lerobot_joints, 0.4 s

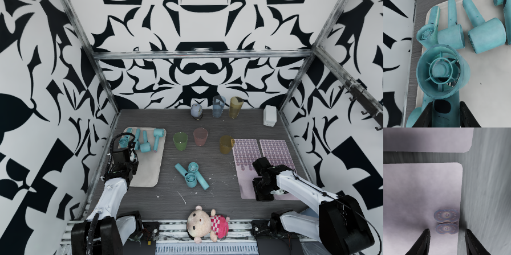R joints 16 69 30 -51 0 105, 147 -264 18, 0 0 -100, -100 -1 0, 41. L joints 9 60 29 -13 -9 22, 292 382 100, 65 27 -71, -2 -93 -38, 31. Camera -119 66 887, 62 -1 -78, -1 -100 0
{"right_j1.pos": 16.2, "right_j2.pos": 68.7, "right_j3.pos": 30.0, "right_j4.pos": -51.0, "right_j5.pos": 0.2, "right_j6.pos": 104.9, "right_grip.pos": 45, "left_j1.pos": 8.7, "left_j2.pos": 60.4, "left_j3.pos": 28.8, "left_j4.pos": -12.9, "left_j5.pos": -9.4, "left_j6.pos": 22.4, "left_grip.pos": 34}

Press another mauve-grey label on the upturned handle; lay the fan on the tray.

{"right_j1.pos": 16.2, "right_j2.pos": 68.5, "right_j3.pos": 30.0, "right_j4.pos": -51.0, "right_j5.pos": 0.2, "right_j6.pos": 104.9, "right_grip.pos": 46, "left_j1.pos": 10.7, "left_j2.pos": 60.1, "left_j3.pos": 27.2, "left_j4.pos": -6.8, "left_j5.pos": -8.5, "left_j6.pos": 23.6, "left_grip.pos": 19}
